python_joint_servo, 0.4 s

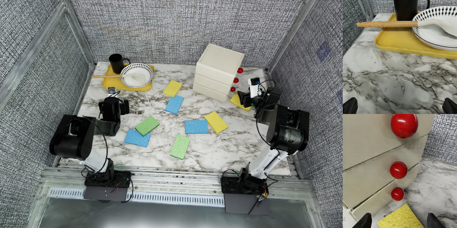R joints -16 101 43 34 -33 -17, 454 -343 125, 89 31 -34, 35 -93 7, 60. L joints -4 86 22 38 -19 -1, 376 335 92, 87 27 -42, 24 -96 -13, 93. Camera -200 6 900, 54 3 -84, 5 -100 0
right.servo_j([-0.288, 1.757, 0.752, 0.586, -0.582, -0.300])
right.gripper.move(0.060)
left.servo_j([-0.063, 1.510, 0.391, 0.661, -0.337, -0.010])
left.gripper.move(0.093)

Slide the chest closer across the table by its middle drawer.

right.servo_j([-0.368, 1.877, 1.031, 0.166, -0.854, -0.561])
